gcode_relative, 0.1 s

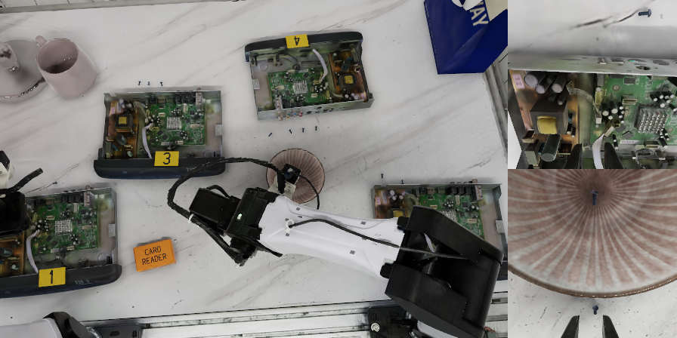R 194 -36 36, 23 -15 -96, -53 -85 1, 18. L 218 419 63, -2 -1 -100, 10 -99 1, 18. Camera 39 -1 833, 32 -2 -95, -7 -100 0

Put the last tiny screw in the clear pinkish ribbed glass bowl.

T1 G91 G1 X-0.2 Y-0.3 Z-0.6 A0.0 B-0.2 C0.0 S18.1
T2 G91 G1 X0.0 Y0.0 Z0.0 A0.0 B0.0 C0.0 S18.3
